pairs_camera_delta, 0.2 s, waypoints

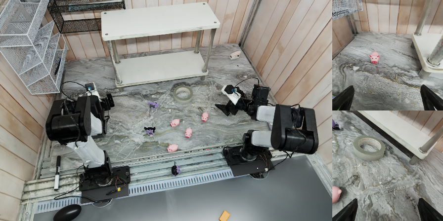R 270 -58 968, -64 -29 71, 58 -79 20, 85. L -326 -70 954, -26 -61 75, 96 -24 13, 93. Camera 831, 0 -58 -81

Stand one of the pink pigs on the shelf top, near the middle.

R: position x=-23 y=+37 z=-23 rotation rx=+2.7 ry=-7.0 rz=-16.0 grip=-8
